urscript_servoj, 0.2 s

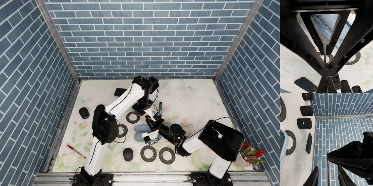R joints 49 102 24 77 1 -90, 286 14 153, 67 74 -3, 2 2 100, 34. L joints -40 124 125 -91 0 93, 318 45 164, -1 1 -100, -74 68 1, 2. Camera -130 62 889, 64 0 -77, -1 -100 0
servoj([0.8548, 1.7848, 0.4265, 1.3366, 0.0134, -1.5773]) # right
rq_move(160) # right
servoj([-0.6897, 2.1717, 2.1778, -1.5882, -0.0021, 1.6267]) # left
rq_move(250) # left

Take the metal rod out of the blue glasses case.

servoj([0.8636, 1.8022, 0.4393, 1.3554, 0.0328, -1.5798]) # right
rq_move(162) # right
servoj([-0.6914, 2.1755, 2.1761, -1.5822, -0.0045, 1.6240]) # left
rq_move(255) # left
